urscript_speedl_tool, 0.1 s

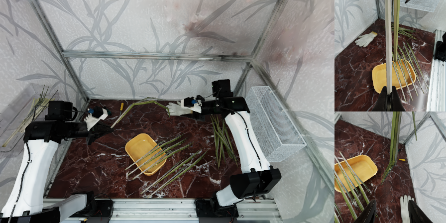R 90 524 446, -81 50 29, 5 -44 89, 44. L -224 547 351, 78 51 37, 43 -1 -90, 6. Camera 895, 2 77 64, 100 -3 0

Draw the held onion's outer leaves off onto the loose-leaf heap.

speedl(in_tool([0.000, 0.000, 0.000, 0.00, 0.00, 0.00]), a=5) # right
rq_move(134) # right
speedl(in_tool([0.000, -0.002, 0.005, 0.00, 0.00, 0.00]), a=5) # left
rq_move(246) # left
